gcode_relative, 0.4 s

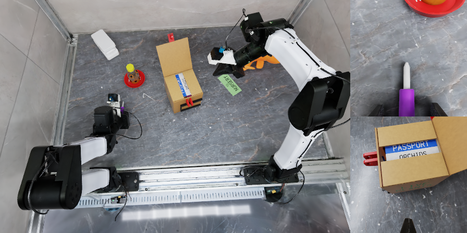R 367 -112 176, -7 67 -74, 99 11 0, 0. L 293 288 14, 71 -6 -70, -8 -100 1, 48. Camera -21 53 804, 34 0 -94, -5 -100 -2

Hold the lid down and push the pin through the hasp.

T2 G91 G1 X0.4 Y-0.4 Z0.8 A-0.1 B-0.2 C0.0 S43.6
